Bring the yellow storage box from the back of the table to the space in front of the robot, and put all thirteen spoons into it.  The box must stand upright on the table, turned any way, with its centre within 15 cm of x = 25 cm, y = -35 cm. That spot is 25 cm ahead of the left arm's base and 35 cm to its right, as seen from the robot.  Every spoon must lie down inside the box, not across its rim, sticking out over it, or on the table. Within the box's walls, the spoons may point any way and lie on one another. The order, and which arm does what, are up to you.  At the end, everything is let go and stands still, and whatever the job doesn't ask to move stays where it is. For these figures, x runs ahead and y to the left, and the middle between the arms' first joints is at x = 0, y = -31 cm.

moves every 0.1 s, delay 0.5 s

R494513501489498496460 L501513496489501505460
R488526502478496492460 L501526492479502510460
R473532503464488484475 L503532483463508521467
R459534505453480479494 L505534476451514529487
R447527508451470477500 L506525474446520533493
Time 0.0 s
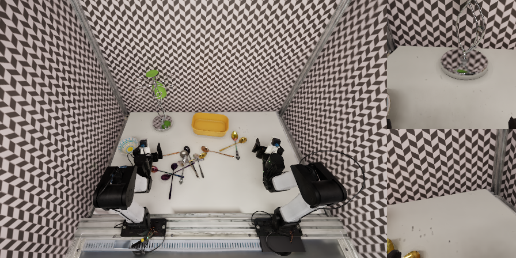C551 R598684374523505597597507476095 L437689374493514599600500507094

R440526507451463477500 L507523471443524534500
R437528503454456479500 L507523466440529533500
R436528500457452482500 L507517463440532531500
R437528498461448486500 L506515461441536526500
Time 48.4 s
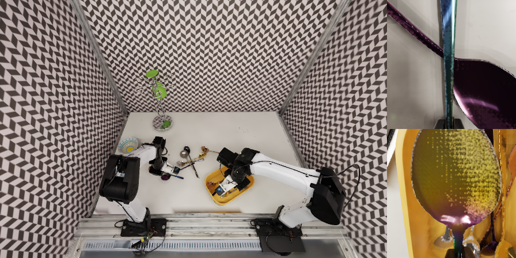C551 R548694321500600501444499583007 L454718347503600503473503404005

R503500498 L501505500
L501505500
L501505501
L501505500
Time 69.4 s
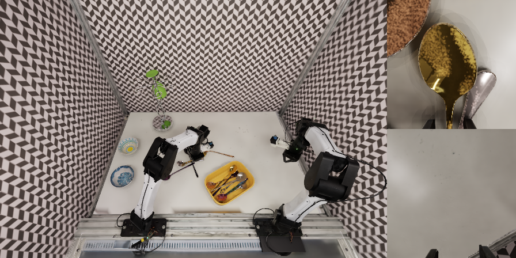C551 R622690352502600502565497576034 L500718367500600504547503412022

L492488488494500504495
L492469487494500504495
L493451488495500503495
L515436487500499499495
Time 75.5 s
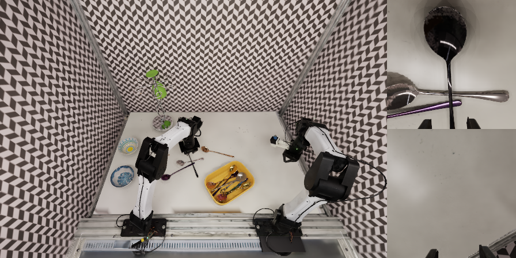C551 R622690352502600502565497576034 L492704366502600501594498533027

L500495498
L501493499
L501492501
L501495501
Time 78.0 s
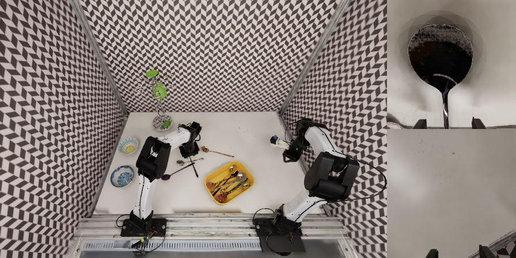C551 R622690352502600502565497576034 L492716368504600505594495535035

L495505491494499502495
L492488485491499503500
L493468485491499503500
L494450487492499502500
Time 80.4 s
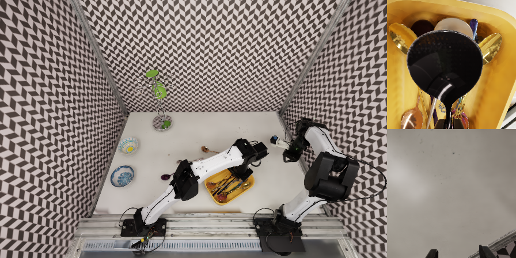C551 R622690352502600502565497576034 L551692330508600504563498423005

L499508502
L499506501
L499501501
L500498501
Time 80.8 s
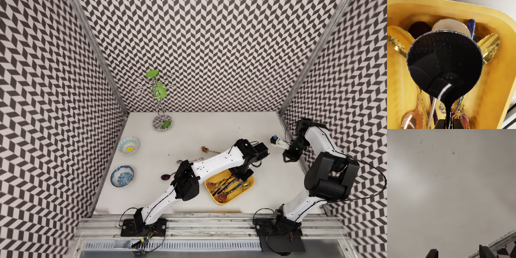C551 R622690352502600502565497576034 L552692330508600504562498421005

L500498501
hold
hold
hold
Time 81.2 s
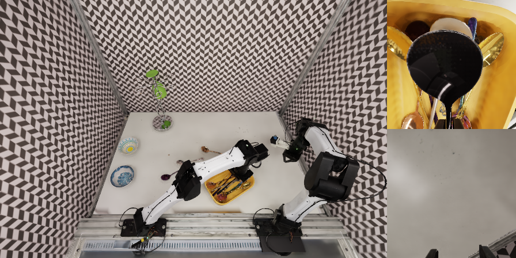C551 R622690352502600502565497576034 L552695330506600503561499420005

hold
L504509501
L507518503500500498496
L506533502500500500496
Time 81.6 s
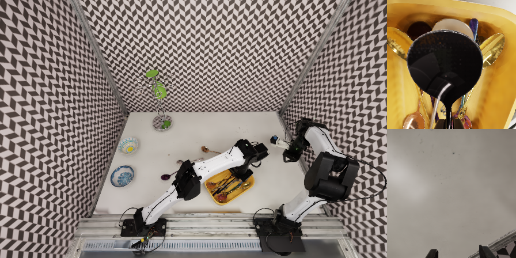C551 R622690352502600502565497576034 L552694330506600503561499421005

L503545501499500502496
L503540501499500501496
L505534502499500500496
L505526502
L503521501499500500496
L502515499499500501517
L502511499499500500517
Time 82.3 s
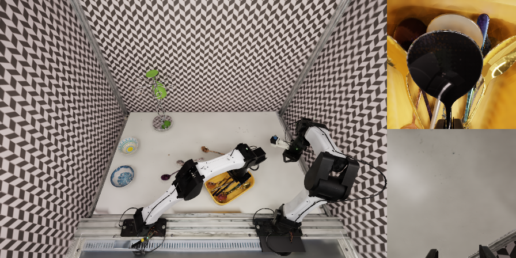C551 R622690352502600502565497576034 L551704330503600502561500421005

L498498497499500501513
L496485496
R491500502500500500508 L493460499500501498522
R481501505500499500508 L491436502502502495522
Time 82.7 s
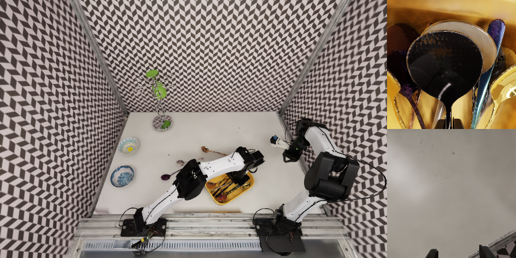C551 R622690352502600502565497576034 L551710330502600501561500421006

R459502512501498499500 L469438511504505493511
R439503517501497499500 L446446518506508492500
R425504520501495499500 L420466520505509496500
R422505521501494499500 L418484524505509497500
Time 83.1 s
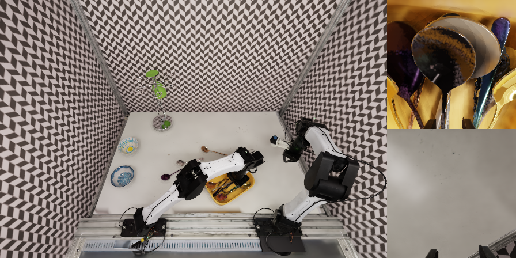C551 R622690352502600502565497576038 L551710330501600501561500421030

R422506523501494499500 L420499524505511498500
R421504527502494499500 L420505523504512500500
R421502528503493499500 L421505523505512499500
R421502526502493499500 L421503524506512498500
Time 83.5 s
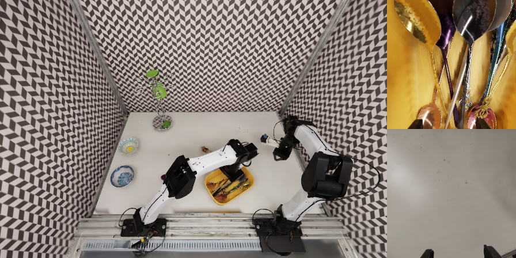C551 R608691356502600503559497580042 L538697333502600501558500419042

R422504523501492498500 L426508522506509498500
R422506520500492498500 L431515520505507498500
R427510519500493498500 L451516513504505499500
R433514518500493499500 L466515508503505499500
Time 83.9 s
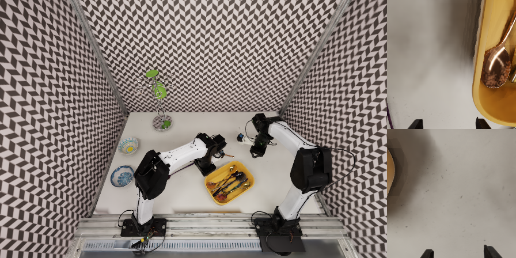C551 R580693362502600502547497588042 L507697339500600500554500416042

R452513514500496499500 L486506505504505498500
R467511510500498499500 L498499503504504498500
R485506504 L502495503505503498500
R494501501 L502495502504502498500
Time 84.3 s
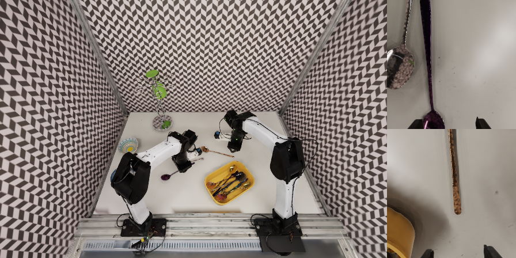C551 R552694371501600505535495594042 L480702345499600500553501415042

R498500499 L502495501504501498500
R498500499 L502495500503501498500
R497500500 L502496499
R497501500 L501499499
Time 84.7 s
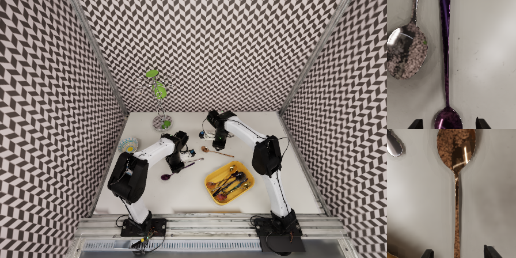C551 R535699377500600506528494596042 L474705346498600500550501414042

R497501500
R498502500
R499502501
hold
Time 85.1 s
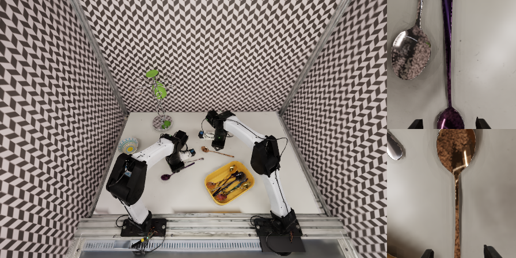C551 R535699377501600506529494596042 L474704346499600503550503413042

hold
hold
hold
R498508503501499501500 L500507502501499499500
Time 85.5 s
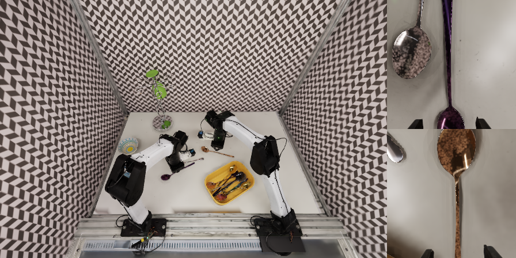C551 R534699377502600506529494595042 L474704346500600504550504413042

R496516507503499502500 L501514505502499498500
R496530506502498501500 L500525504
R497541504 L500533504
R498539503 L499533504500499500500
R498534502500498500500 L500530504
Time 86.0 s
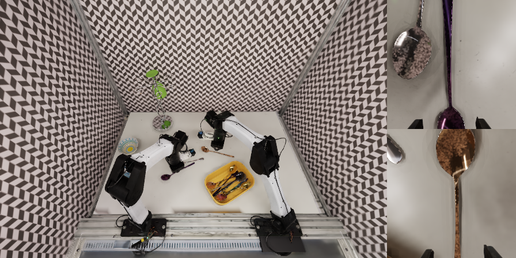C551 R534699377502600506529494595042 L474704346500600504550504413042

R498525503 L501523505
R497520504 L501519504
R499520501 L499518502499499500476
R500521500 L498519500498499501476
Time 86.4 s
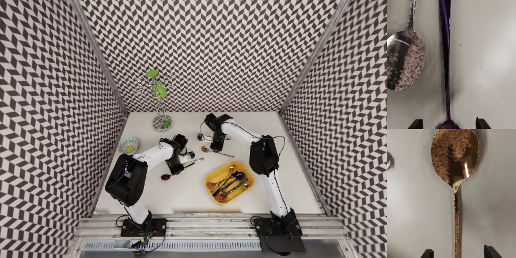C551 R534707377502600506529494595042 L474711346500600505550504413042

R501522498500498500476 L498516499498499501469
R501522497499498500476 L498514498498499501481
R502522498499498499469 L497510499498499502495
R503522501500499499481 L497505499
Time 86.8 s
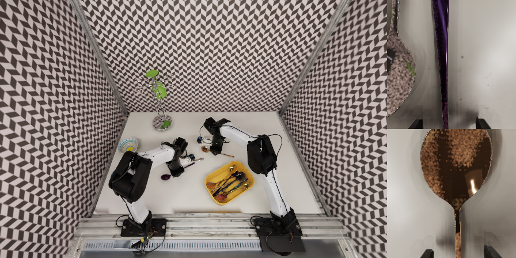C551 R534714378502600507529493595042 L474717346501600506550505413036

R507507498499499498495 L497506499
R510493494497499497500 L497506500
R510481494497499497500 L497506500
R509469495498499497500 L497506500
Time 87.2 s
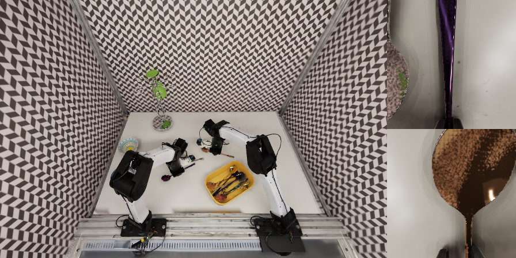C551 R533716376501600504529495596012 L474718346502600505550503413004

R504453496501496500497 L497506500
R502443494503493502497 L497506500
R507443472503481502497 L497506500
R509442452503471503497 L497505500
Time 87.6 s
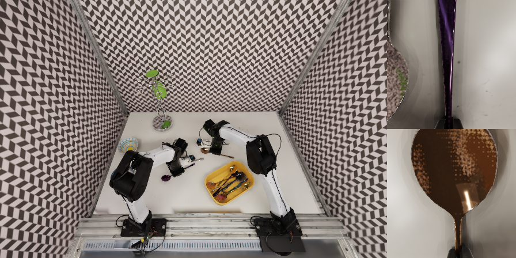C551 R533716376502600504528496596004 L474718346502600505550503413004

R512452431502465502497 L497505500
R512464424501463502497 L497505500
R513480422500466502497 L497505500
R514489423500469503497 L497505500
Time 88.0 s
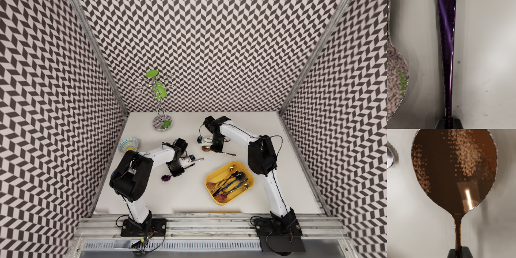C551 R534707375503600503526496597004 L474718346502600505550503413003

R512498431501475504497 L497505500
R510504438501479504497 L497505500
R506506456501485504497 L497505501
R504507469500490504497 L497505500
